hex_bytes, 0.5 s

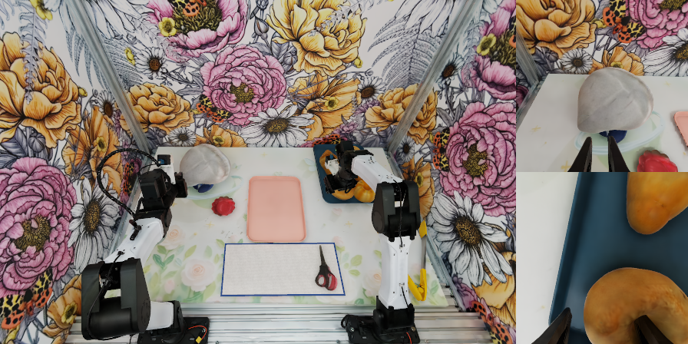R 306 850 624, -6 97 22, 96 -1 27, 59. L -280 681 561, 4 35 93, 100 -4 -3, 16. Camera 886, -1 76 65, 100 1 0

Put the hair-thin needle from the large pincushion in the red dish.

75C8624E37DD8E38385BE8316EA90266655589ED37
